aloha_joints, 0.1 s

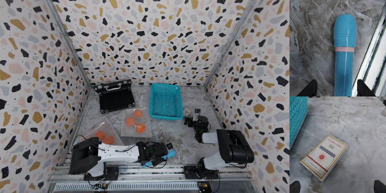R joints -4 90 18 42 2 0, 361 -334 57, 87 -9 -49, -9 -100 2, 95. L joints -79 90 52 -23 -6 -9, 86 -49 77, 20 -46 -86, -93 -38 -1, 52. Camera -105 64 882, 64 -3 -77, -1 -100 2
[-1.376, 1.570, 0.901, -0.407, -0.106, -0.163, 0.54, -0.072, 1.565, 0.314, 0.730, 0.037, -0.003, 1.00]

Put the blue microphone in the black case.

[-1.391, 1.589, 0.936, -0.428, -0.087, -0.162, 0.55, -0.072, 1.565, 0.314, 0.730, 0.037, -0.003, 1.00]
